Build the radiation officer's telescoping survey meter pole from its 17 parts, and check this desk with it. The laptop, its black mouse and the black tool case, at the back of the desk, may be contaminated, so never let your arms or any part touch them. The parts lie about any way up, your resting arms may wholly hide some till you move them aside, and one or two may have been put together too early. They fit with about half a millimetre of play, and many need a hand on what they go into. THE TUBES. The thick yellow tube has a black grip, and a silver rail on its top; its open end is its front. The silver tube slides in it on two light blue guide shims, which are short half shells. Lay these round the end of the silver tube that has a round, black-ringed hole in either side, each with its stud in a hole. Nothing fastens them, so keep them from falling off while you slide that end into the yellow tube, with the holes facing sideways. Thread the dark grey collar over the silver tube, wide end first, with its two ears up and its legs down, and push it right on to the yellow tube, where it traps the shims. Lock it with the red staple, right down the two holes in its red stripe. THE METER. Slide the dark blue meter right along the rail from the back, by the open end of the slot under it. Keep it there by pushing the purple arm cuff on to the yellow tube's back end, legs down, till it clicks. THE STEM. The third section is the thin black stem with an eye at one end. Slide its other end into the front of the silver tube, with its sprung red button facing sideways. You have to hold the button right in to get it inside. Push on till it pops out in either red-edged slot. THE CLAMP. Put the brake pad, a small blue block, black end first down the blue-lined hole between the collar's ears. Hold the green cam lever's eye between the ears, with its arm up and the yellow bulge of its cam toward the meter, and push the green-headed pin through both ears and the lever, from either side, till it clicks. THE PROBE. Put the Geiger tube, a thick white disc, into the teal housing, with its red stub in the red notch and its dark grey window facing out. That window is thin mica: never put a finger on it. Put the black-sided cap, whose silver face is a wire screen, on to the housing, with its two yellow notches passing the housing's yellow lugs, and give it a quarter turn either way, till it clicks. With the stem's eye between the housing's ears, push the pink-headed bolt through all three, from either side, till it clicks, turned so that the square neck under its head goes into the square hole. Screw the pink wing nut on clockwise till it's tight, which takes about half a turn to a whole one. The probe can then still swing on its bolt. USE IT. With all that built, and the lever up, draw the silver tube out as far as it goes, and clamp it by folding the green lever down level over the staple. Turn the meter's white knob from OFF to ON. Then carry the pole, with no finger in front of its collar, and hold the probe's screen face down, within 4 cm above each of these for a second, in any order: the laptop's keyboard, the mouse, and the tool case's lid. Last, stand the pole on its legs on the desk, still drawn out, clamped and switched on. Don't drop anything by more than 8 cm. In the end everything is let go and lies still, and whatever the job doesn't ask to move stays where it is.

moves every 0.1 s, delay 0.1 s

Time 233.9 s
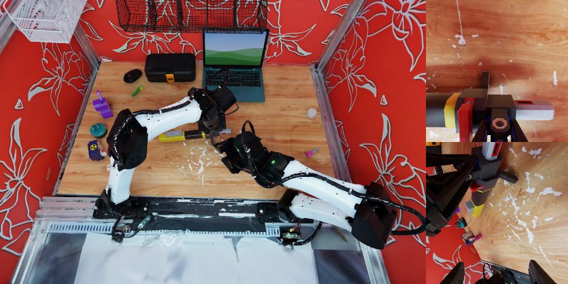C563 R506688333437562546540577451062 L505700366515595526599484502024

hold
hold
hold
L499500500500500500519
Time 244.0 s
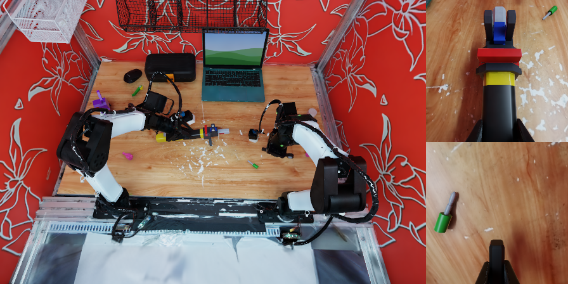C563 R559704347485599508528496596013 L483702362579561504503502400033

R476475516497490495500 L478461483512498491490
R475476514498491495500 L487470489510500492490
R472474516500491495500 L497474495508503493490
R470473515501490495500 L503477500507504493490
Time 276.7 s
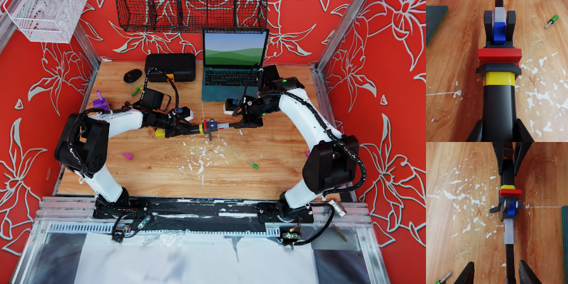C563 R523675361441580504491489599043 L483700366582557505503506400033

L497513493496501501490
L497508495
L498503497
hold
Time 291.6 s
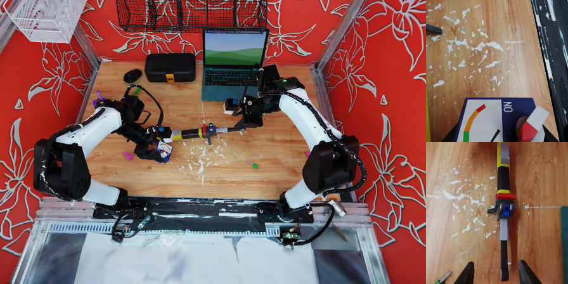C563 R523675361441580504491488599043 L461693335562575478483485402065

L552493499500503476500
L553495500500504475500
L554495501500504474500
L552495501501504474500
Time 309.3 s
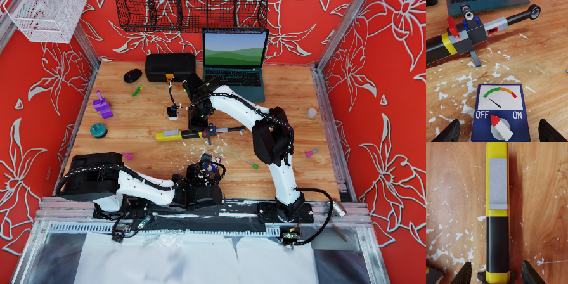C563 R482696367465594497495501600048 L499704330531549581593503462077

R499527499 L507513507
R499526499 L510508504499502496500
R498521499 L511506503498503496500
R498520499 L510507503498503497500
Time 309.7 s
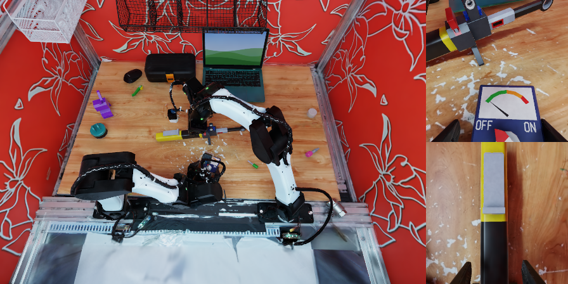C563 R481701368464593498495500600048 L499709333529548583593505464077

R499519497 L509507502497503497500
R499519496 L509507501497503497500
R500519495 L509507501497503498500
R500519495 L509508501497503498500
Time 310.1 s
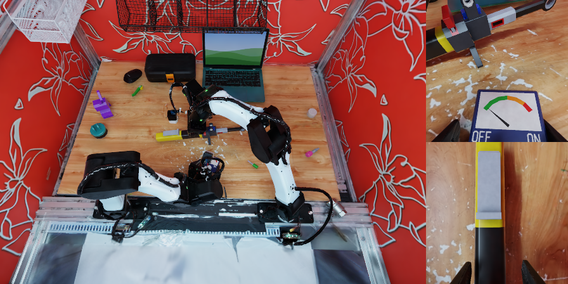C563 R480704369463593499495499600048 L500711335530547583593504464077

R500519495 L508507501497503498500
R501516495 L508505499497503498500
R502513494 L508503497497503498500
R503511494 L507503496497503498500
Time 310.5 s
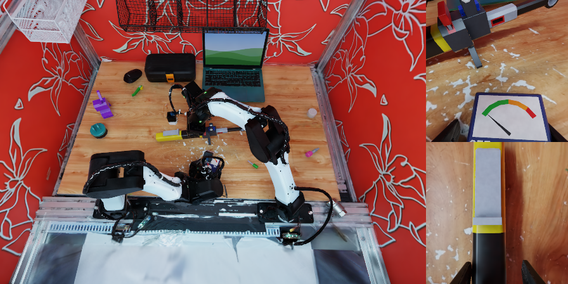C563 R479707369463593499495499600048 L501712336529547583593505464077

R503510494498501498500 L507503496497503498500
R503510494498501498500 L507502496497503498500
R503510494498501498500 L506502497497503499500
R502508495 L504501497
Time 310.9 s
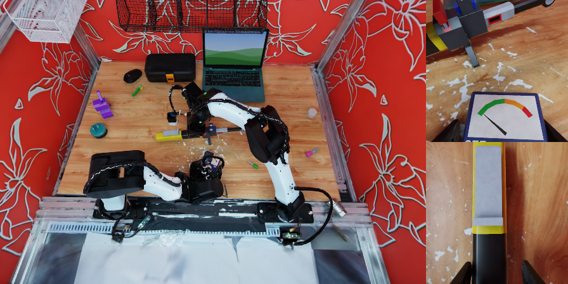C563 R480708368464593498496500600048 L501713336531548582593503463077

R501504497 L503500498
R501502499
hold
hold
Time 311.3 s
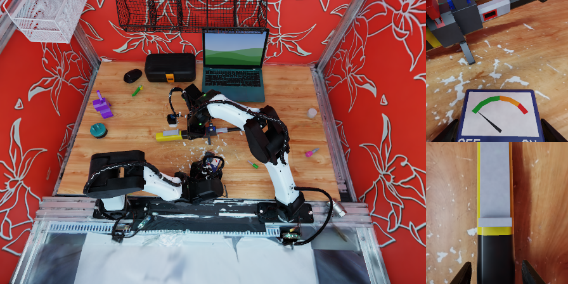C563 R480709367464593497496501600048 L502713335532550581592502461077

L501498500
hold
L501498500
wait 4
R500499501500500500473 L501498501501500499476
R500499501500500500473 L500499500501500499476
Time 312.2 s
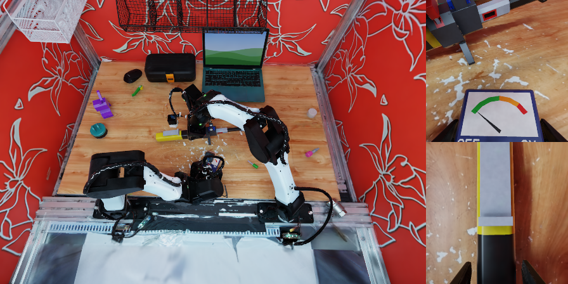C563 R480709367465593497496501600042 L502713335532550581592502461072

R500499501500500500486 L500499500501500500487
R500499501500500500489 L500499500500500499494
R500499501500500500489 L500499501500499499494
R500499501500500500489 L500499501500499499494
L500499500500500499504
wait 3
L499484499
L498469497
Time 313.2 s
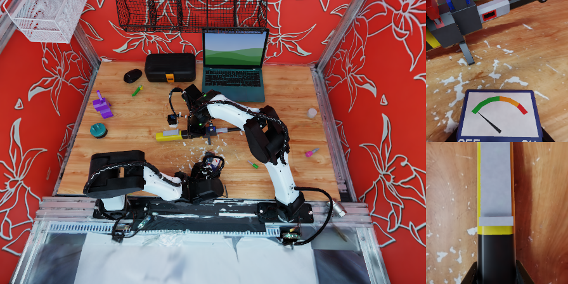C563 R480709367465594497496501600033 L502713335532550581592503461060

L498470498
L490475488
L480487477
L469492468500499504500
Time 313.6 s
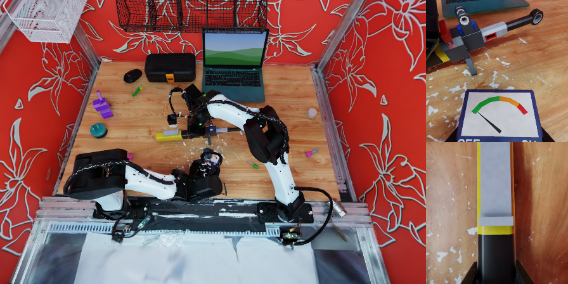C563 R480709367465594497496502600033 L502704333535549580592499460060

L471496478501497504500
L464496484500497505500
L458497485499497505500
L452495481498499505500
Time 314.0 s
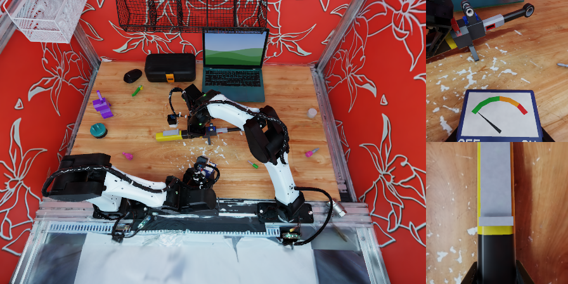C563 R480709367465594497496502600033 L496702324537551578591499458060

L456493497494503507500
L457494518490506509500
L466499523490506510500
R500487500 L473500521488513511500
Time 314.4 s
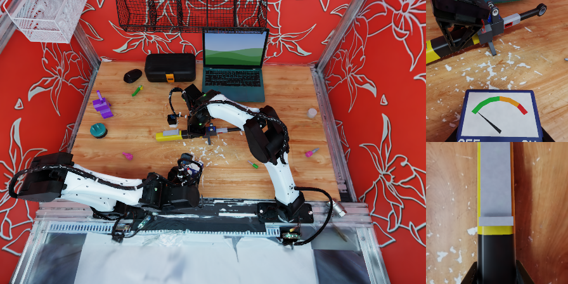C563 R480709367465594497496502600033 L484697326537555575591495458060

R500474500 L480503517486520512500
R500470500 L482504515487519511500
R505466510502496505490 L484500510488522507500
R513466519503492509490 L489497504488526505500
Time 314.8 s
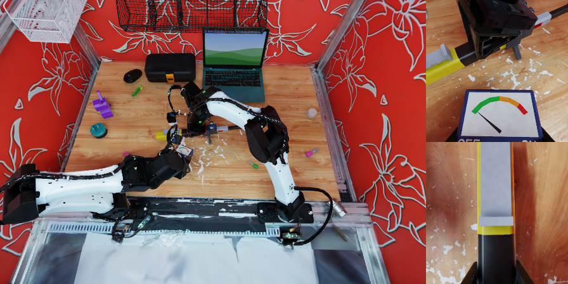C563 R480705367467594496496503600033 L475694336538565566588495453060

R518465524503489511490 L490491506488525501500
R527469512500489509490 L492481505491526497500
R529474493498488506490 L497473502493529494500
R529481475495486502490 L498470500495529491500
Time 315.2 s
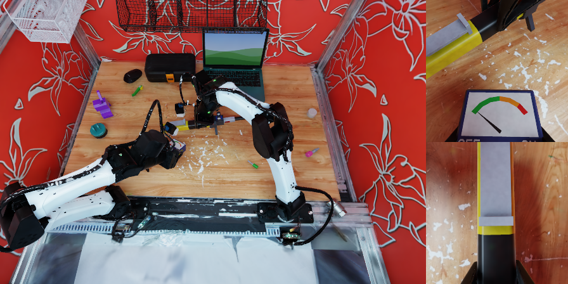C563 R489701375464593495491502600033 L468693342545572553582491443060

R530480462493486501490 L499467497497529489500
R530476459492487502490 L501467494499528488500
R532475459491488502490 L501466493500528487500
R523476471494492503490 L506474490500523489500
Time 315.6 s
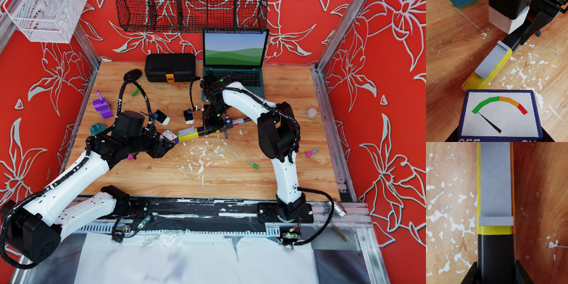C563 R498701366470594484480511597033 L463684346558570542570484431060

R524479469493492503490 L505472490501522488500
R526481464492492502490 L503469490503521486500
R531481457489491501490 L499463493504521484500
R524480465491493502490 L502468493504517486500
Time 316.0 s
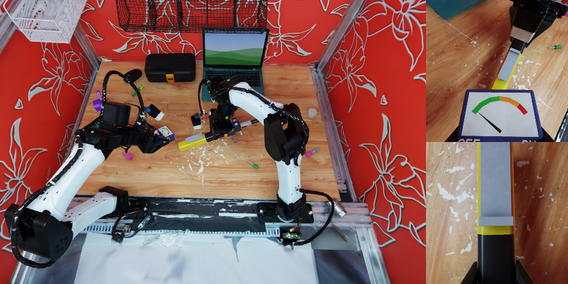C563 R506700359474593475474518595033 L460678347568565534559479422060

R514480476494495504490 L503463490507520484500
R505483483497497505490 L501457489509521481500
R502485486497499505490 L500462491508517482500
R502485486497500505490 L509473487510518481500
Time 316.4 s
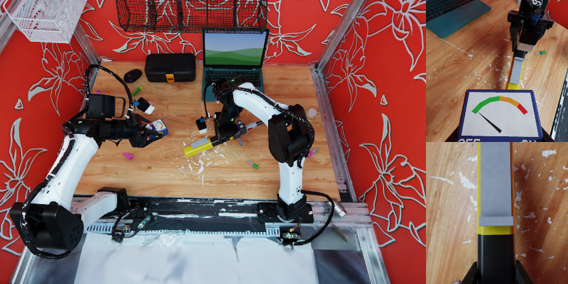C563 R510699355476593471470522593033 L457669348577556530548479415060

R501484487497500505490 L516487480510519480500
R501485489498500504490 L522505479507515482500
R501490493498500503490 L524519481504510486500
R501497496 L526522484504507489500
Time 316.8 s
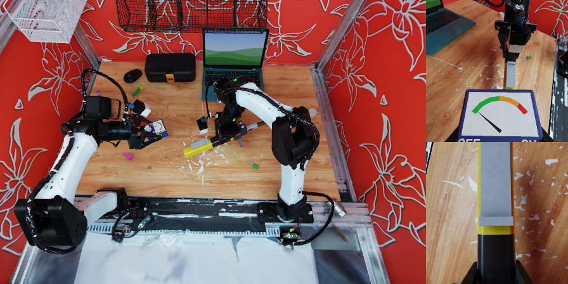C563 R510695352473591470469521593033 L459670345586545524536480409060

R501502498 L527518489504506491500
R501504500 L524515494504504492500
R500503501 L520514497503502493500
R500503501 L516512499503500494500
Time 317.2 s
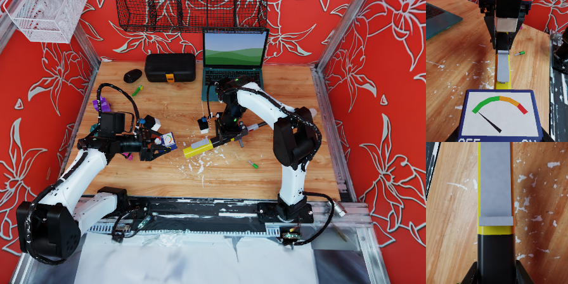C563 R510694351472591469469522592033 L466681339589541520530479407060

R500502501 L511504501503500495500
R500502501 L512499503503500496500
R500502501 L513496504503501496500
R500502501 L514498502502502496500
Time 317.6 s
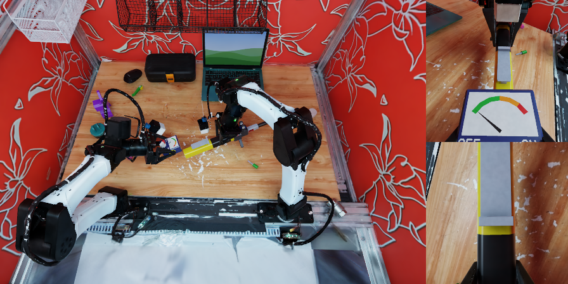C563 R510694351472591469469522592033 L469685339589540521531480407060

R500502501 L510499502500501496500
R500502501 L509500501500501497500
R499502501 L510500501500501497500
R500502501 L511501500500502497500
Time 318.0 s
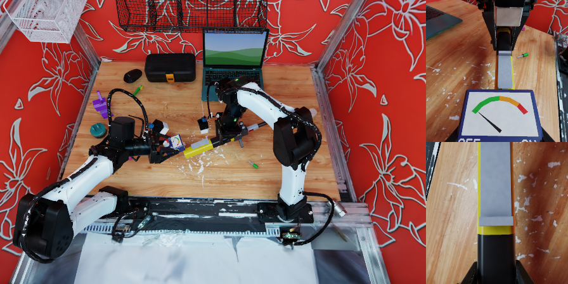C563 R510694351472591469469522592033 L472685340589539522531481407060

R499502501 L511502500499502497500
R500502501 L509500500500502497500
R500502501 L507499499500502497500
R499502501 L505498498500502497500
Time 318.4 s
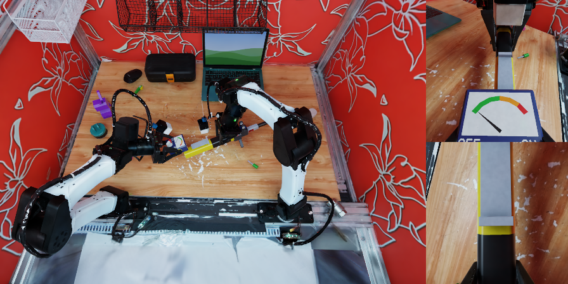C563 R510694351472591468469522592033 L474686341589539522531481407060

L504498497500502497500
L504498496499502498500
L504499496499503498500
L503498496499503498500
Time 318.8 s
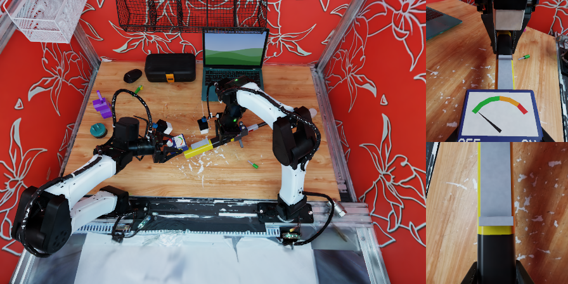C563 R510695351472591468469523592033 L475686341590538523531481407060

L502498497
L502498497
L502498497
L501499498
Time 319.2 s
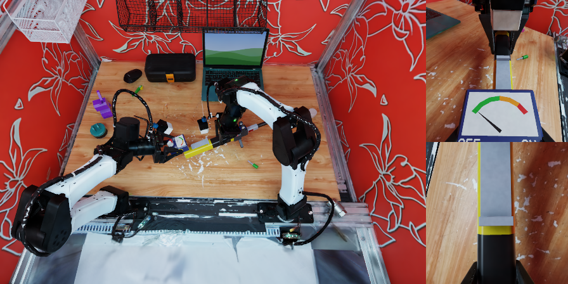C563 R510695351472591468469523592033 L475686341590537522530481407060

L501499498
hold
hold
hold
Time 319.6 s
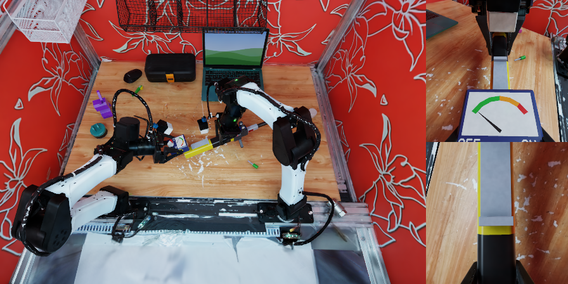C563 R510695351472591468469523592033 L476686340591537520529480406060

L501503499
L502506498500499502500
L502506498
L502507499
L500508502502497503500
L500508503502497503500
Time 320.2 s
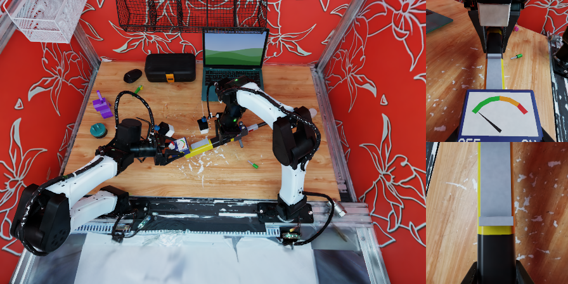C563 R510695351472591468469523592033 L477687338591537518527479406060

L501505506502497503500
L503502508502497502500
L502502508502497502500
L501500508502496502500
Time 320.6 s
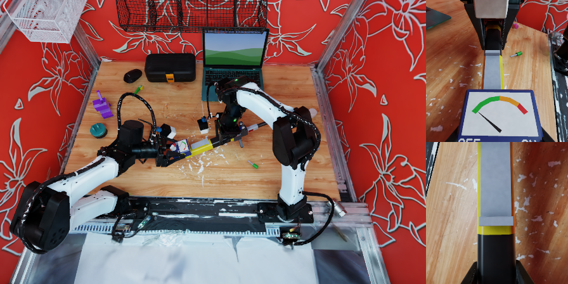C563 R510695351472591468469523592033 L478689338591538517526479406060

L499499508502496502500
L499500507502496502500
L499499507502497502500
L499499507502497502500
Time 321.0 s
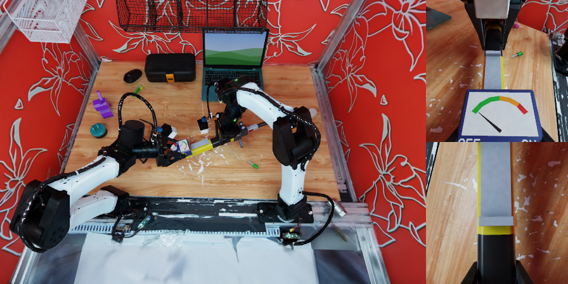C563 R510695351472591468469523592033 L478689338591538518527480406060

L499499506502497501500
L499499504
L500498503
L500498501
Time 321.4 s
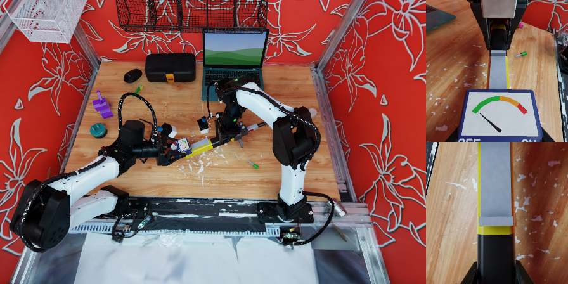C563 R510695351472591468469523592033 L478689339590539521530481407060

hold
hold
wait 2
L499499500
L498499500
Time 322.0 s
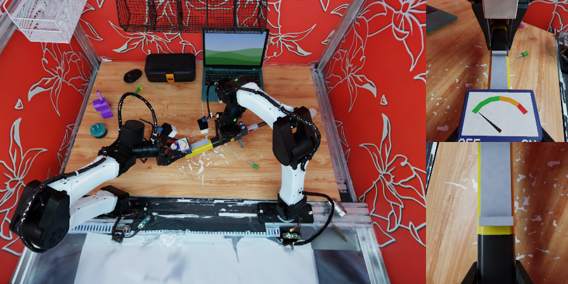C563 R510695351472591469469522592033 L478689340590539521530481407060

L500499500
L502499500
L502499500
hold
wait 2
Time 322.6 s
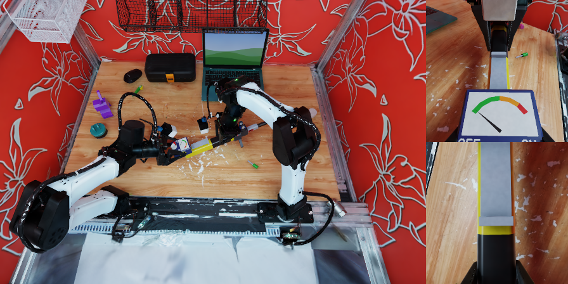C563 R510695351472591469469522592033 L478689340590539521530482406060

L501500501
L502500501
L502500502
L502500502
L502499502
L502498502
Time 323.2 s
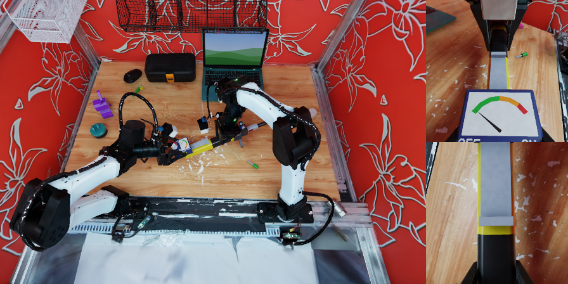C563 R510695351472591469469522592033 L478689340590539521530481406060

L502498503
L502498503
L503498503
L503498503
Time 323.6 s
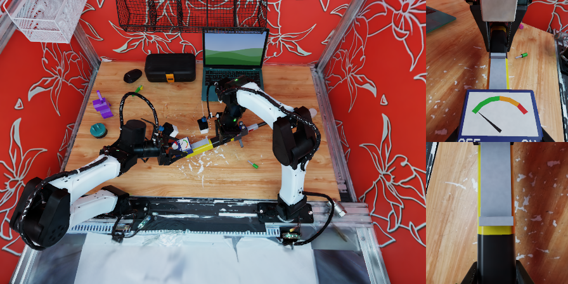C563 R510695351472591469469522592033 L479689340590539521530481406060

L504498503
L504497503
L505497503
L505497503
